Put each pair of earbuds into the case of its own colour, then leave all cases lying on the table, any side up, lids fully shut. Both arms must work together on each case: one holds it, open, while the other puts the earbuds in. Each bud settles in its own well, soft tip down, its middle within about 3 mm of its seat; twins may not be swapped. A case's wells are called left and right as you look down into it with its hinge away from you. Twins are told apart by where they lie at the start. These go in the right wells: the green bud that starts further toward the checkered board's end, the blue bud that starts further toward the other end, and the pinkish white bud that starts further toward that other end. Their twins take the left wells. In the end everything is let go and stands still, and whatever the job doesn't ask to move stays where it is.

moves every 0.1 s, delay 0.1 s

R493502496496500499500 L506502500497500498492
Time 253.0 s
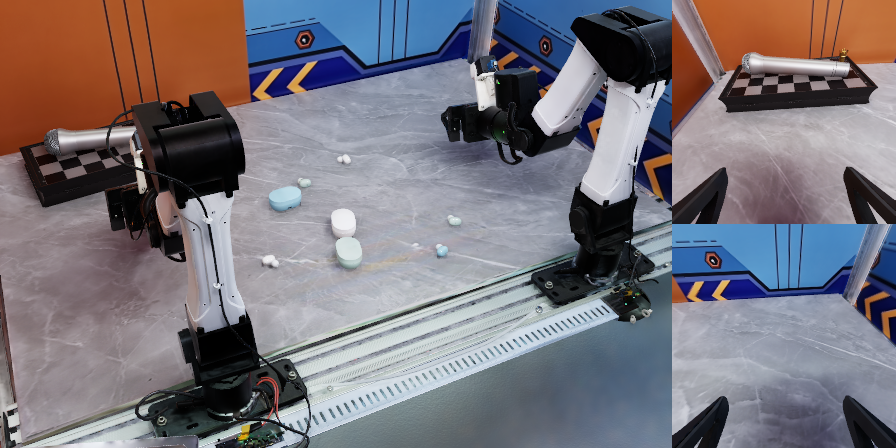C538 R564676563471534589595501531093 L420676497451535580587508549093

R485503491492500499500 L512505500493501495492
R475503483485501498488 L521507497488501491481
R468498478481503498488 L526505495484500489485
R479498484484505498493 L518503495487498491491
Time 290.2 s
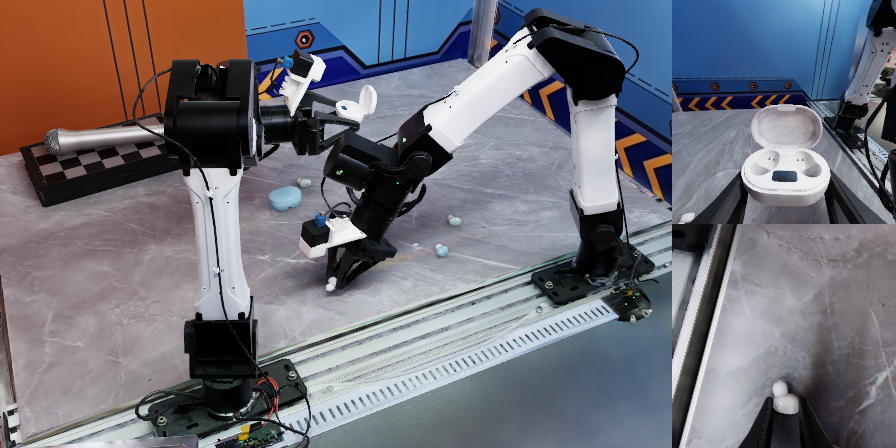C538 R500690462454586477446494584020 L507648507597505526526495404058

R522460502487521489500 L497527485500503499490
R526464502486523487500 L496530485
R529467501485523487500 L495531486
R530467499485524487500 L494532487498502500490
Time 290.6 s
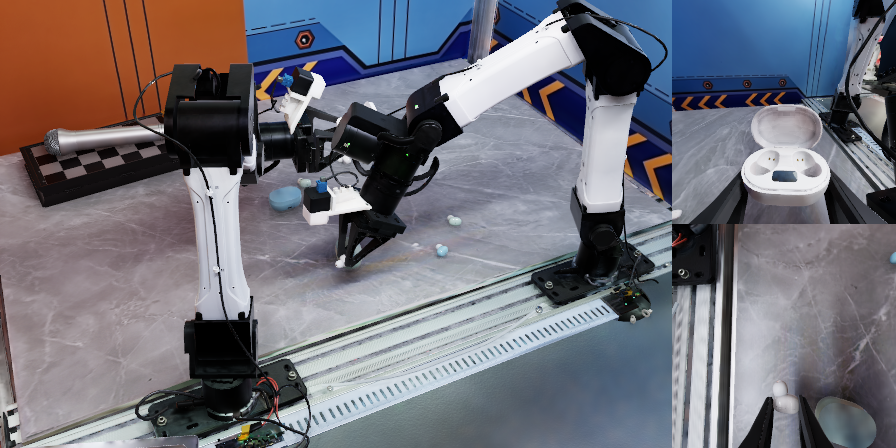C538 R506680463458588477465508593020 L507653502597504523523498403058

R529466498484523488500 L494531487498502500490
R528466498484524488500 L494531486498502500490
R527466499484523488500 L495533484498502499490
R526466499484523488500 L496533483498502499490
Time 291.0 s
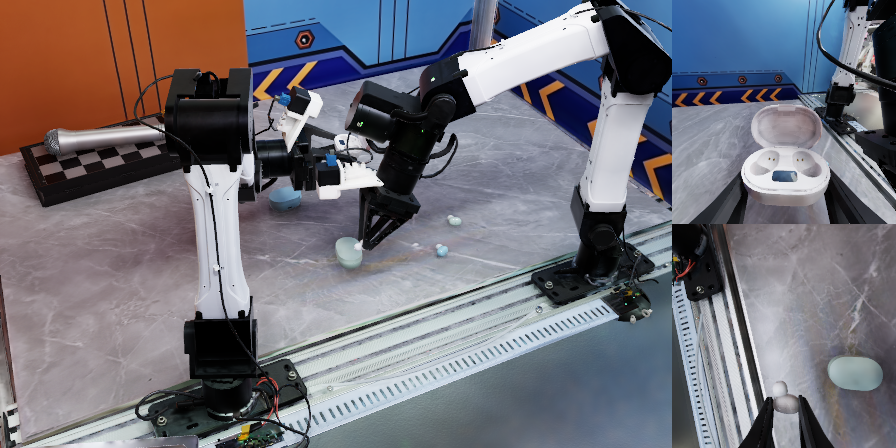C538 R513671463464590474492525597020 L506660498598503521521498402058

R525467500483523488500 L499532481498503500490
R525467500483523488500 L501529480498503500490
R523468502483523487500 L502528478499503500490
R522468502484522487500 L504530477499503500490
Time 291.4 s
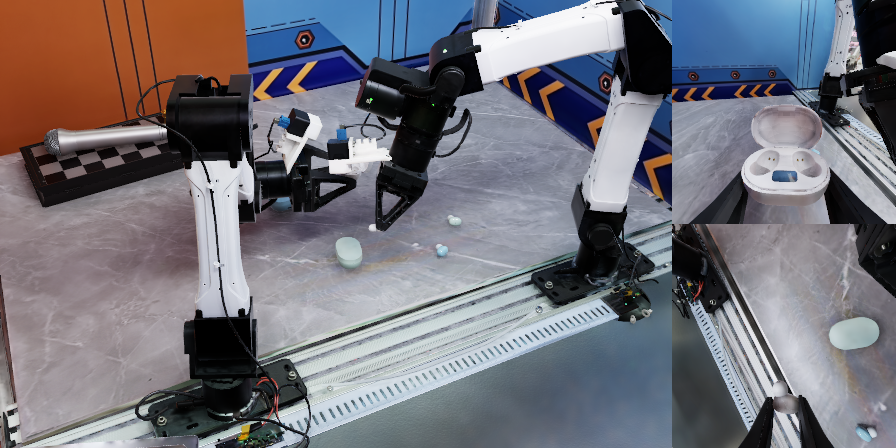C538 R518665465467590470515536592020 L506665493598503519519499402058

R520468503484521487500 L507530475499504501490
R520469503483521486500 L509528474499504501490
R518472504483521486500 L512525472500504501490
R517475504482520485500 L513524471499503501490
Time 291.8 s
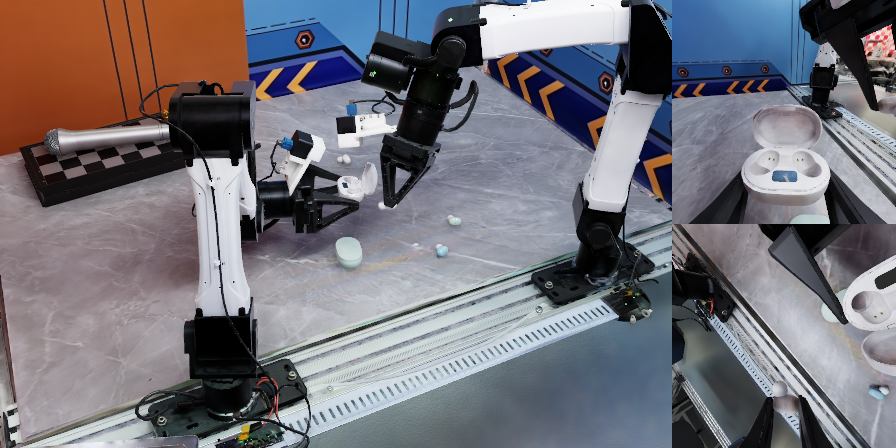C538 R521656468470589465539545581020 L508671486599504517517500401058

R515482503482520484500 L514521473499503501490
R514486502482519482500 L515518476499502502490
R512489501482519482500 L516514479
R510490501481518483500 L516512480499500502490
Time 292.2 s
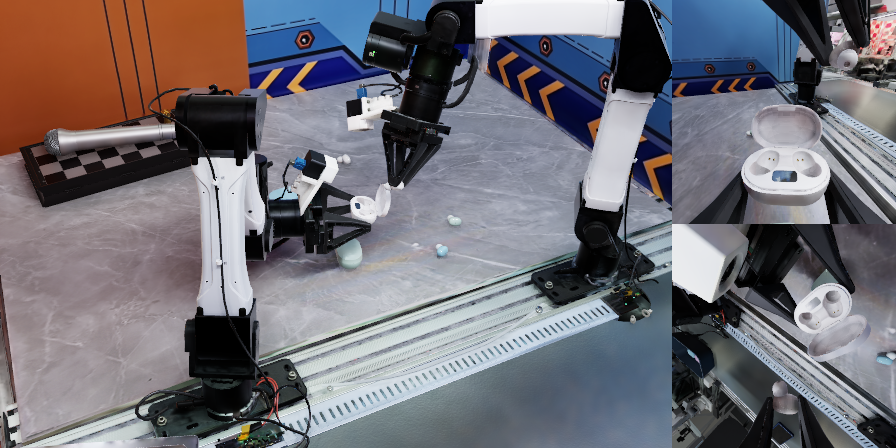C538 R523652471475587458561548564020 L514674477599504512512500401058

R509493500481518483500 L516506483
R508496498481518483500 L516501486500499502490
R506498496482518482500 L516495488
R505500495482518482500 L516491489499499500490
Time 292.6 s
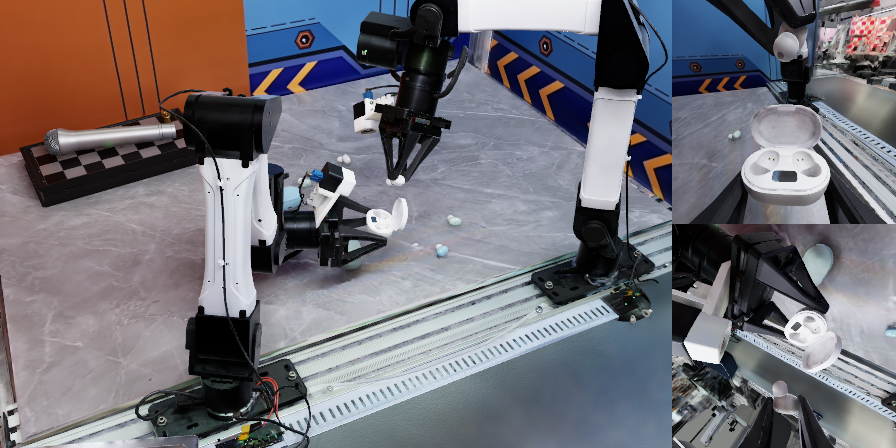C538 R523652473480584450578545544020 L520674472599506509509503400058

R504498495486513487500 L510496493497498500490
R504499495487511488500 L508498495496497500490
R504498495488510490500 L508497496496497499490
R504499496489510490500 L508495496496498499490
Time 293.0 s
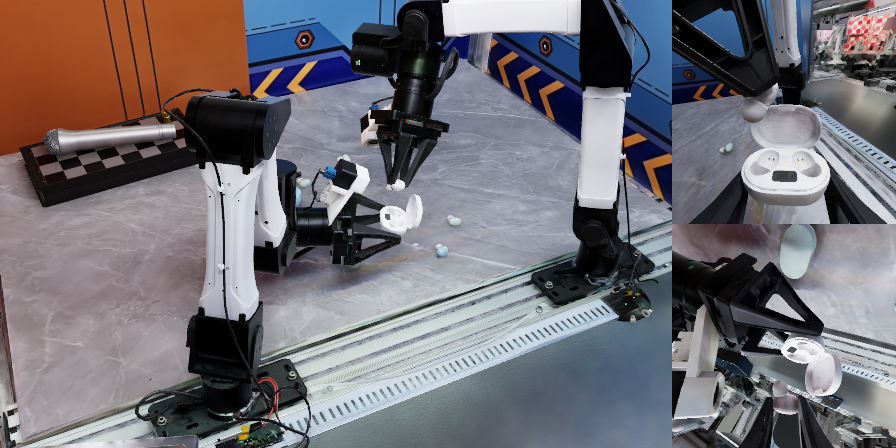C538 R523654472483581443587539529020 L523671470599505509509504400058

R504499496490509491500 L507496496497498499490
R506501495491507493500 L504498497497498500490
R508502495492505494500 L503499498497498500490
R509505496493504494500 L502501497496498500490
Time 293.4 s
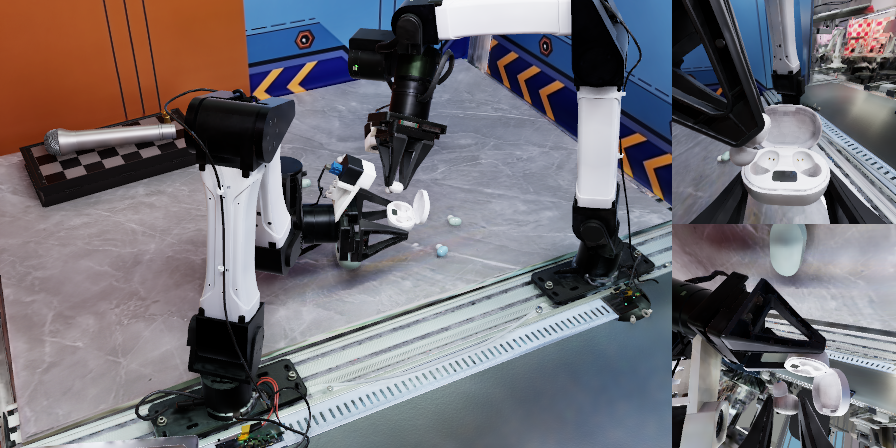C538 R523655472483578440591535521020 L526668469600503509509504400058

R509506496493504494500 L502502497496498500490
R508507496494504495500 L502503497496498500490
R507505496495503496500 L501503498497498500490
R506502497495502497500 L500503499497498500490
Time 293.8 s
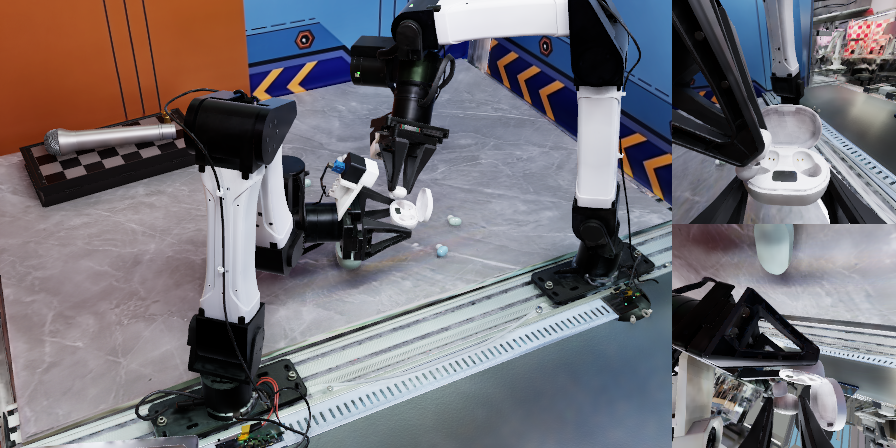C538 R524658472485577438593532517020 L527667468600503509509503400058

R505499497496501498500 L499504499497498501490
R505499497496501498500 L499505499497498501490
R505499497496501498500 L499505499497499501490
R505499497496501498500 L499506499496499501490
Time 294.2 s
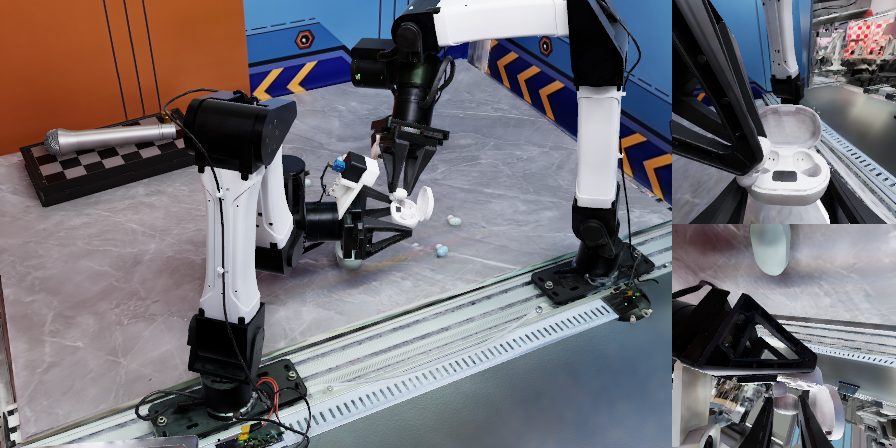C538 R524657472484577438593532516020 L527667468600503509509503400058

R505499497496501498500 L500506499497499501490
R505500497497500498500 L500505499
R504499497 L500504500
R503499498 L500502500
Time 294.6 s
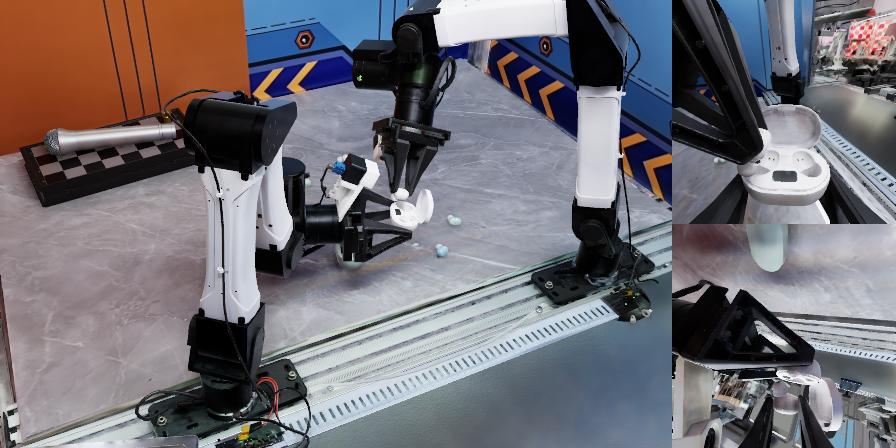C538 R525657472485575436594531514020 L527668468599503510510501401058

hold
hold
hold
hold
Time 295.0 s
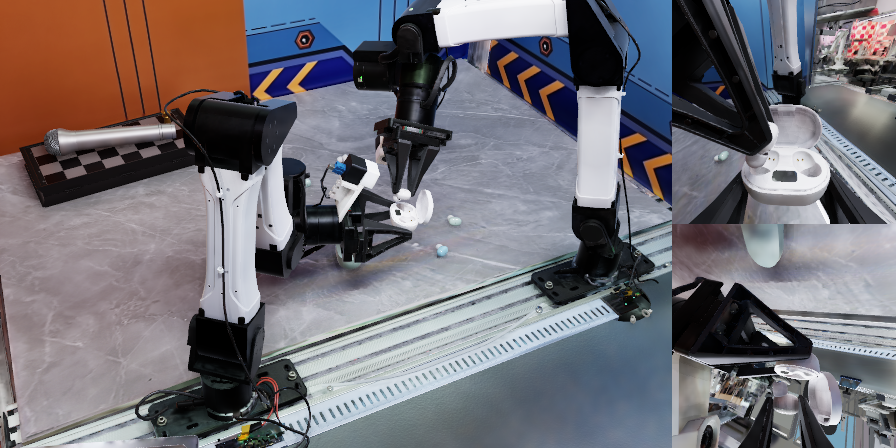C538 R525657471486575435594531514020 L527668468599504511511501401058

hold
R500501500
R501501500499500500500
R502502500497501499500
R502502501495501499500
R503503500493501498500
R503503500493501498500
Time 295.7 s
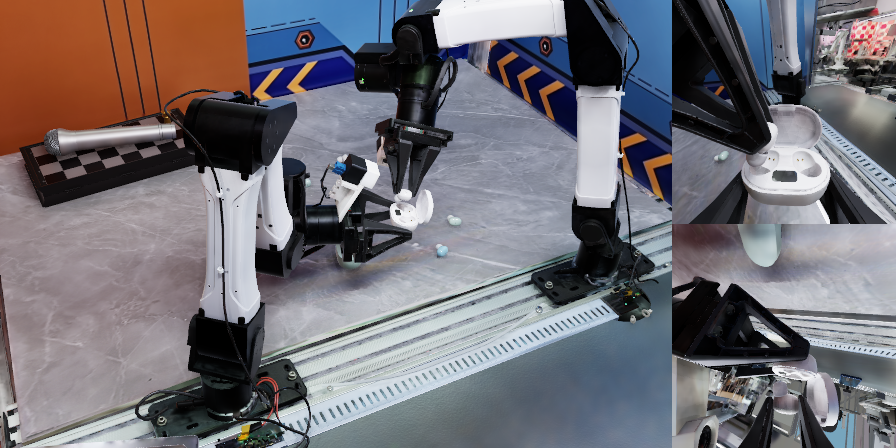C538 R526658472485573433594530513020 L527668468599504511511501401058

R504502498493501498500
R504501498493501498500
R503503498494501499500
R502505499495501499500
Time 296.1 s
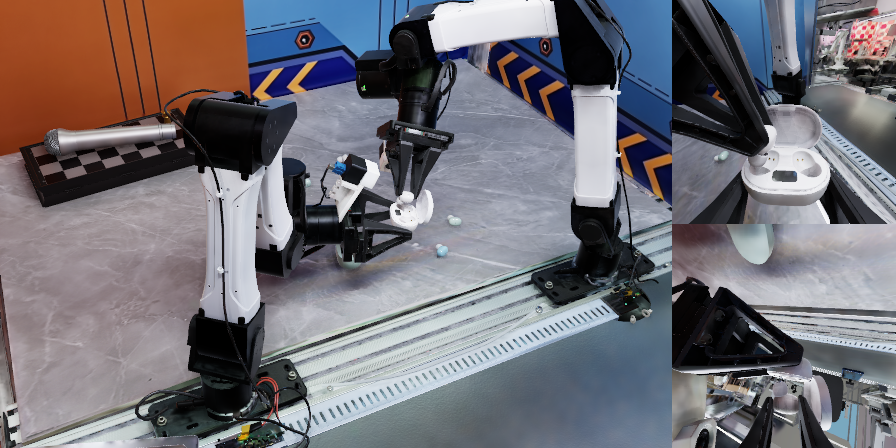C538 R527659472486569429595529510020 L527668468599504511511501401058

R500507498497500499500
R498507497
R497505498
R497503498
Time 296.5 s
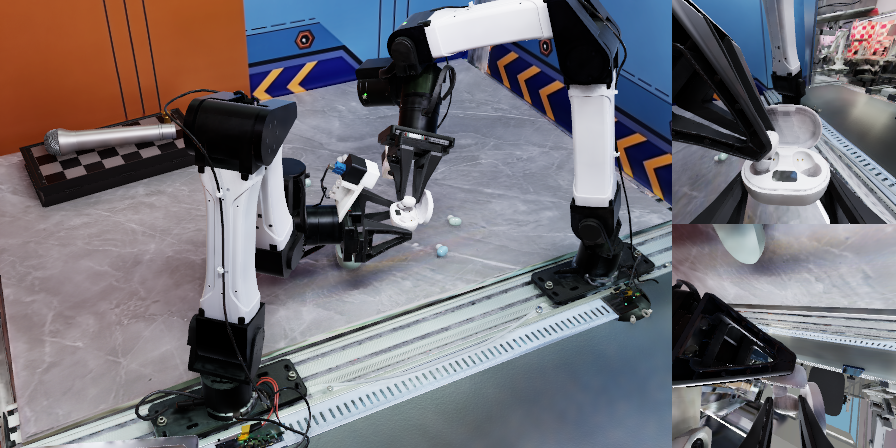C538 R527661472487567427596528508020 L527668468599504511511501401058

R497502499
R498502499
R498502499
R498501499
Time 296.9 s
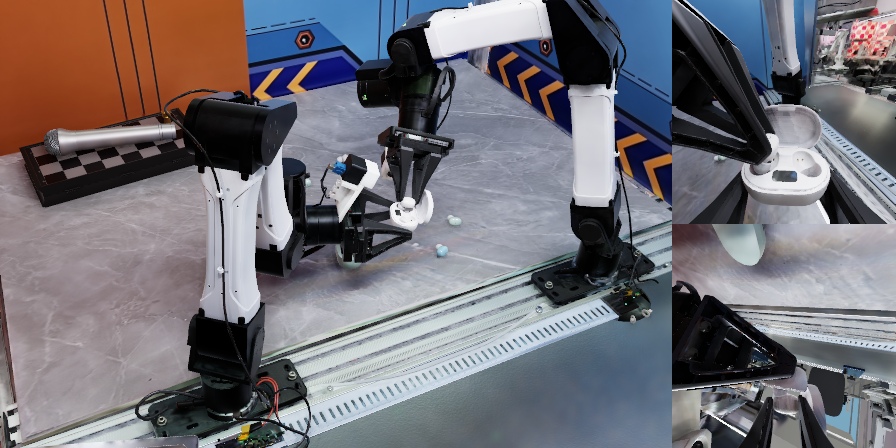C538 R527661472487567427596528508020 L527668468599504511511501401058

R498501499
hold
hold
hold
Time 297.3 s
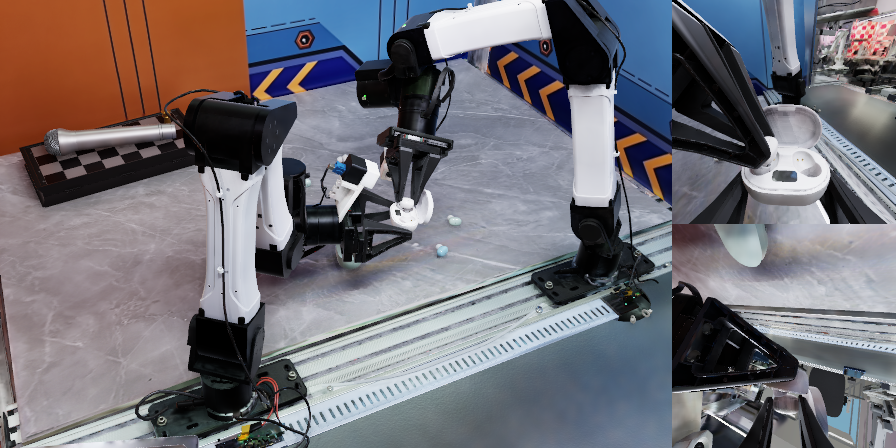C538 R526661472486567427595529508020 L527668468599504511511501401058

hold
hold
R500500499500499500514
R500500499500499500505
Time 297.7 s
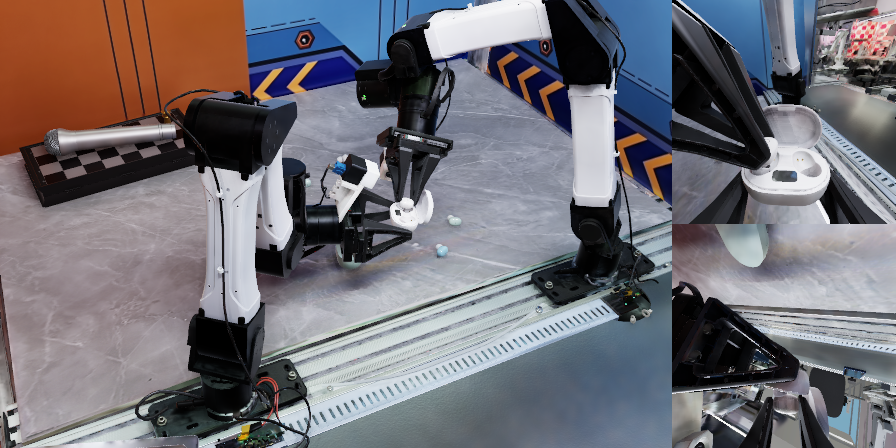C538 R526662472486567427595529508023 L527668468599504511511501401058

hold
R502500501500500499495
R502500501
R502500501
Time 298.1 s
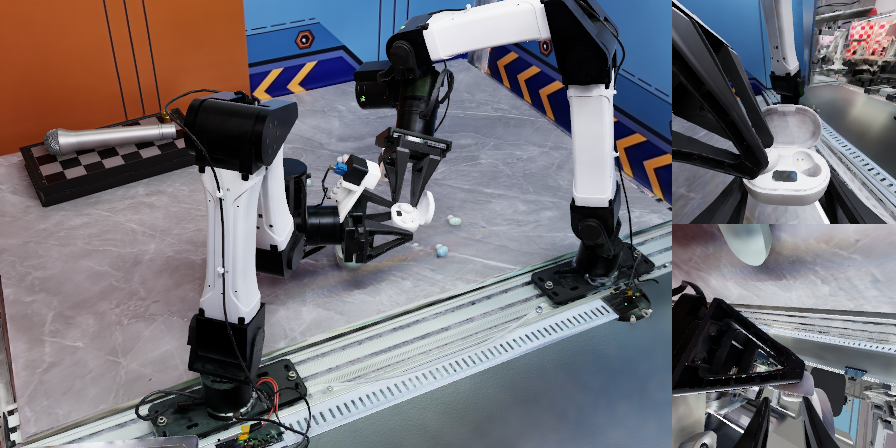C538 R526662471486566427595530508024 L527668468599504510510500401058

R502500501
R503494506501501500500
R503488511502502501500
R501486520505500505500 L497501501
R498484529509498510500 L495502502500499500490
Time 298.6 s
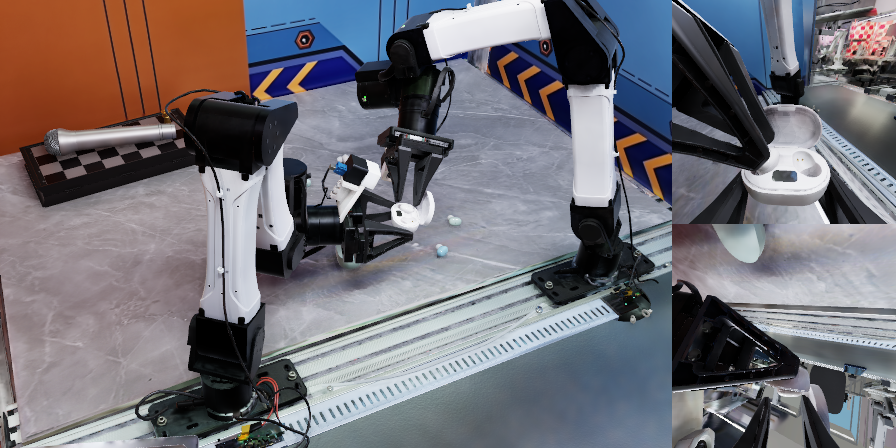C538 R527660473486566427595529507024 L527668468599504510510501401058

R496492536512493514500 L493504501500498500490
R495502539515488516500 L493505499499497500490
R494510542516484516504 L493504498
R493514543517482517500 L493502499500497500490
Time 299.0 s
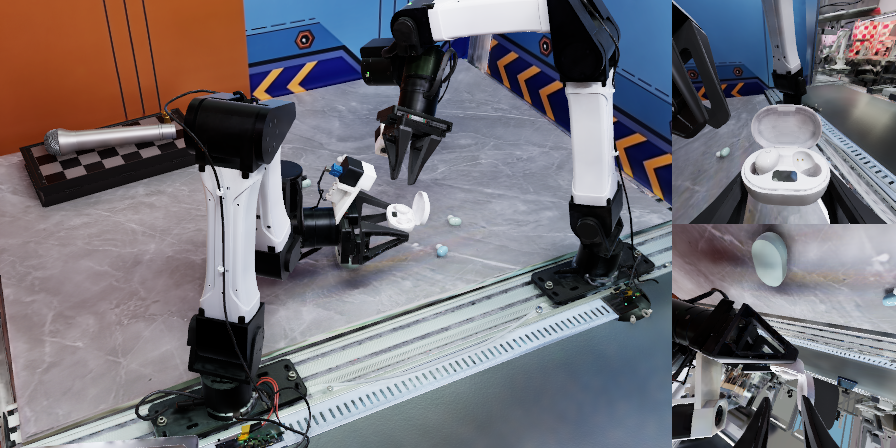C538 R525659484481572433590540517025 L525670468599504512512500401058

R492515544518480517505 L493499502500497500490
R492514545519479518500 L494499503500497500490
R490514545519478518500 L494496505500497500490
R489515546519478518500 L494493507500497499490
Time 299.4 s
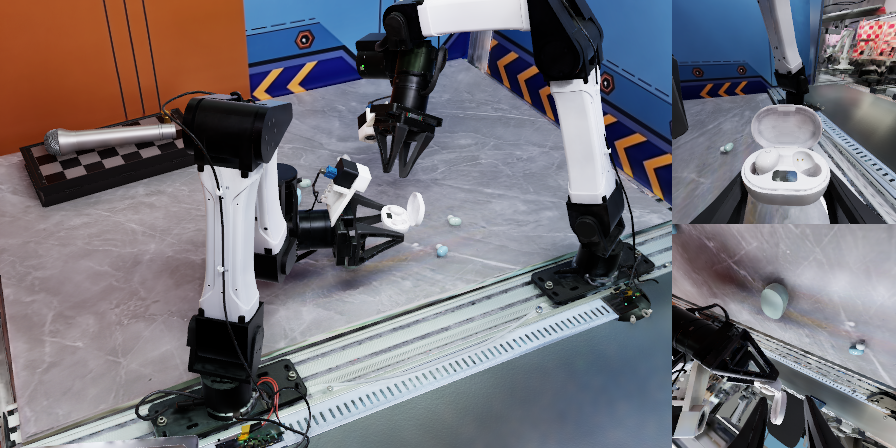C538 R523664495482578440579548539029 L523670469599504515515500401058

R489516547518478517500 L494491508500496499490
R488516547518477517500 L495488509500496499490
R488516548518477517500 L495486511501496498490
R488516548518476517500 L495486513500496498490
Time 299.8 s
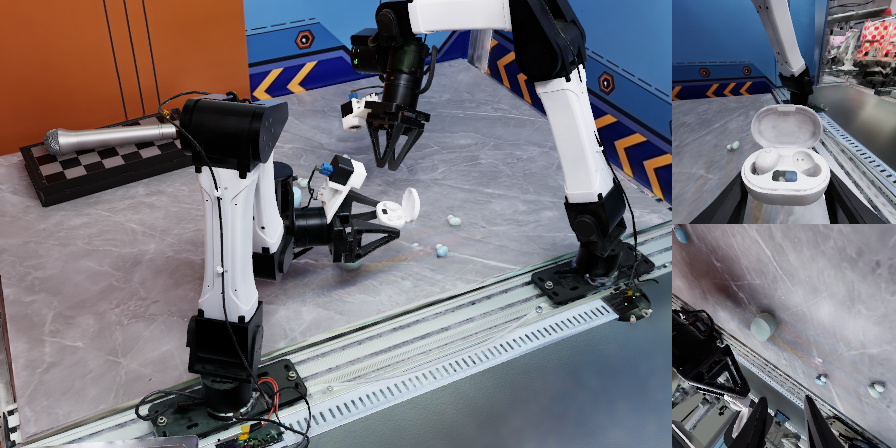C538 R521669508482583448562551560029 L522668470598503517517500402058

R488515548518476517500 L495487514500496498490
R487514548518476517500 L495486513501496499490
R488514549518477517500 L495486512501496499490
R488513550518477517500 L494486512501495499490
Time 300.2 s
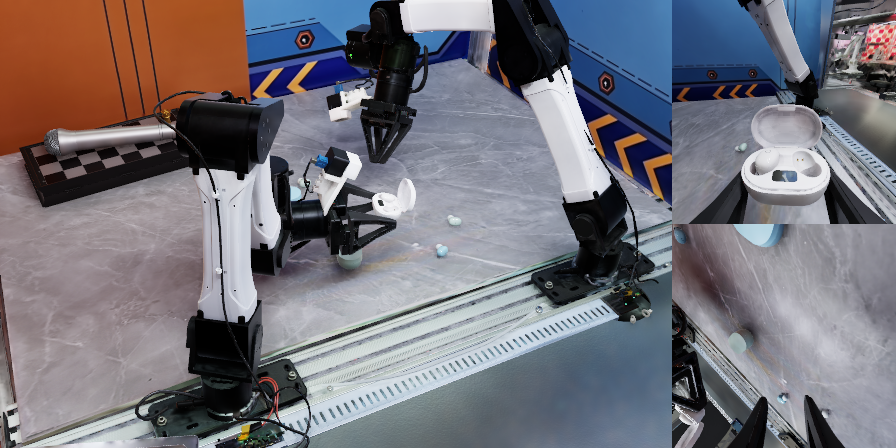C538 R518674520481587455540549577029 L520666473598502520520499402058

R489512550518477516500 L494489512500495499490
R488512551518477516500 L494490512499495499490
R488512550518477516500 L494490512499495499490
R488512550518477516500 L494489512500495498490
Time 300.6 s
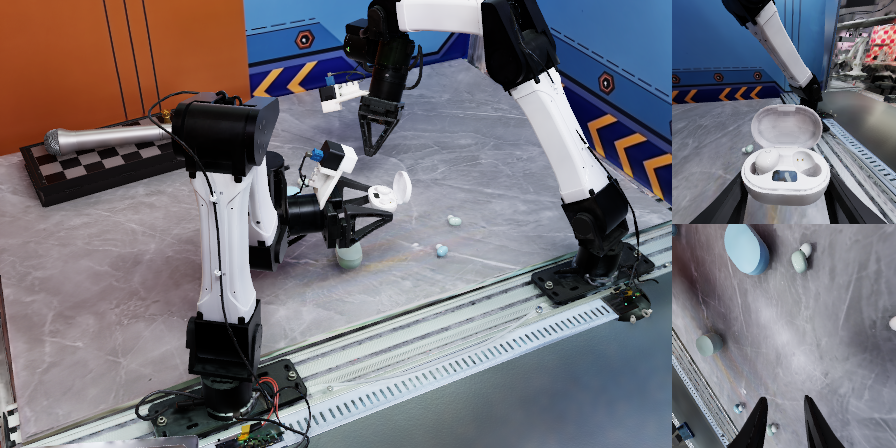C538 R515678533477590463516541590029 L519664475597502523523499403058

R488512549518477516500 L494488513500495498490
R488511547518478516500 L494488513501495498490
R491508536514483512500 L496488511502496499490
R492507532513485511500 L496488510502496499490
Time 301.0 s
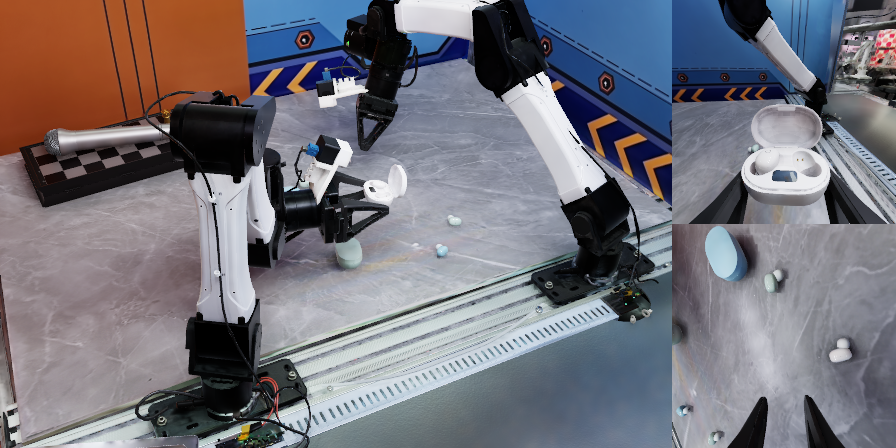C538 R513683545472591469493530595029 L517663477597501525525497403058

R492505529512487510500 L496488510502497499490
R491505529512488510500 L496488510501496499490
R492505527511490509500 L496489510501497499490
R494503522509493507500 L498490508501497499490
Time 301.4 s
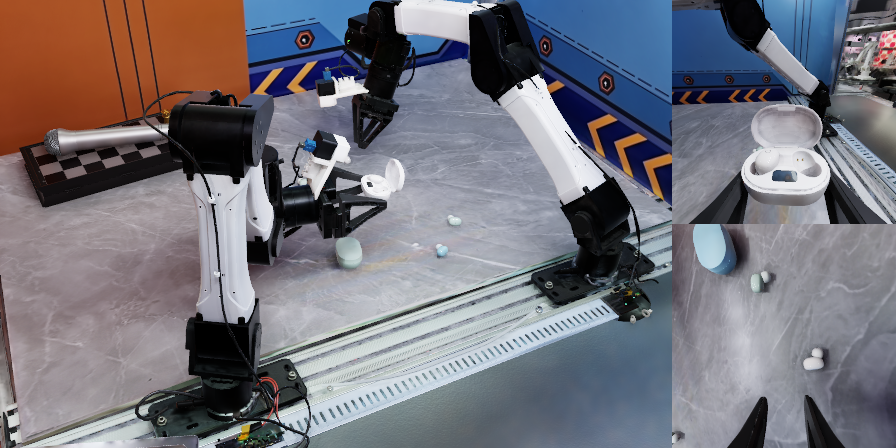C538 R512685551469591473479521595029 L516662478596500527527498404058

R494504518507495506500 L498491507
R493505516506496505500 L498492506
R492506516506497505500 L498492507
R492507515506497505500 L498491507
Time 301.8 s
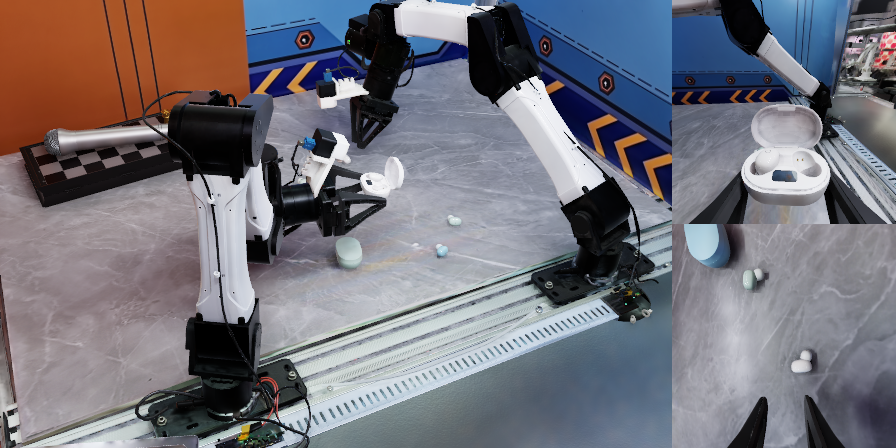C538 R511686552468591474475518595029 L516661479596500527527497404058

R493507515506497505500 L498491507
R493506514505498504500 L498491507
R495505512504499503500 L498492506
R496504511503500503500 L498492506
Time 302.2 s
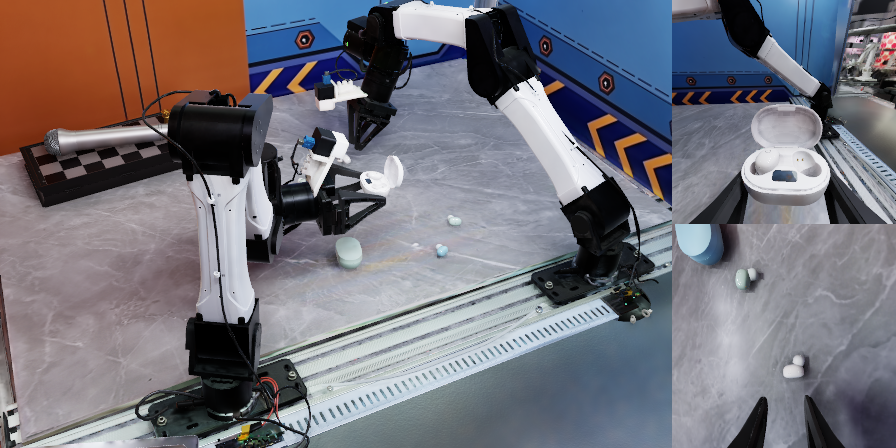C538 R510688553467591475472516595029 L516661479596500527527498404058

R496501511504500503500 L498492505
R496499511504500503500 L498492505
R497499510503500503500 L499493504
R497499509503501502500 L499497503
